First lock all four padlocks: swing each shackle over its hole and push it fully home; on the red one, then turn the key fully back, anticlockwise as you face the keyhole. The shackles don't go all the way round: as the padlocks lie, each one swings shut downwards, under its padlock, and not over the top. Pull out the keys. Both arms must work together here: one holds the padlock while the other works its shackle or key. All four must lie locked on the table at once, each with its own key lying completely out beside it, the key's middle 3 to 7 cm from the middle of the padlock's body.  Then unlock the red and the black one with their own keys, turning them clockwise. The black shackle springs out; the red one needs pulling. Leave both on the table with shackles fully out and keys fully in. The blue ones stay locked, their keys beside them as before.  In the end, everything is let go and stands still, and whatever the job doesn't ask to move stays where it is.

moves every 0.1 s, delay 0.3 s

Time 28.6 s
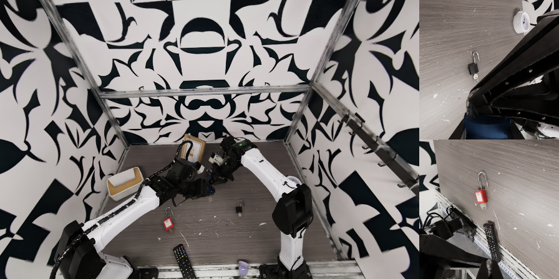C546 R499667345435574483572567516005 L501663334575562522566427483037

R499503506493503503496 L496507491
R499503506493503503496 L496507491
R499503505493503503496 L496506491501502502490
R499501504494503503496 L497504492501503502490
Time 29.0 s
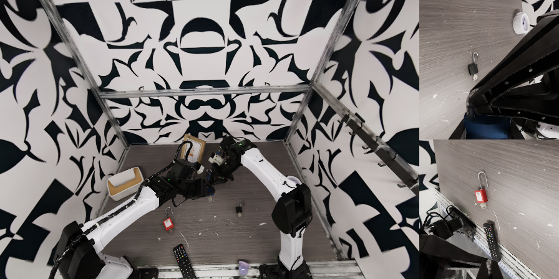C546 R499667345435574482572567517005 L501663334575562522566426483037

R501499504496504502496 L499503492501504502490
R502498504497504501496 L500501492501504502490
R502498504497504501496 L500501492500504501490
R503499504498503501496 L500502494500504501490
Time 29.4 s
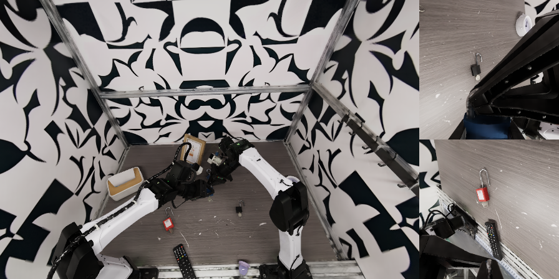C546 R498668345434572479571569515005 L500664334574563524567427485037

R503499504498503500496 L499502495500503501490
R503500504 L500503495500504501490
R502500504 L500503494499503501490
R502500504 L500503494499503501490
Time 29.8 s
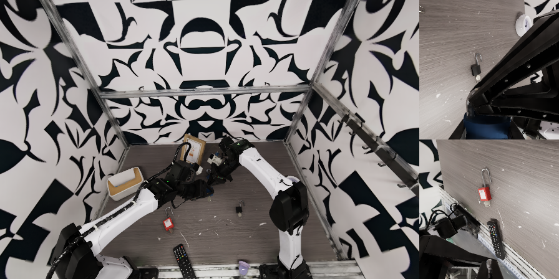C546 R497668345433571478570570513005 L500664334574563524567427485037

R502501504 L500504494499503501490
R501501503 L499504494499503502490
R501501503 L499504493498503502490
R501502503 L499504493498503502490
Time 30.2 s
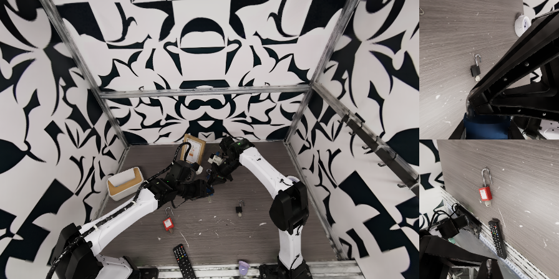C546 R498668345433571478570570512005 L500663334574562525566427484037

R501502500501501500514 L499504496498503502490
R501503497501501500512 L499503499498503502490
R503501497503499499535 L499503498497502501490
R502504493507495496525 L508492502500503496490
R506501492508493494514 L512483505503503492490
R510497493509492493500 L514480507504503491490
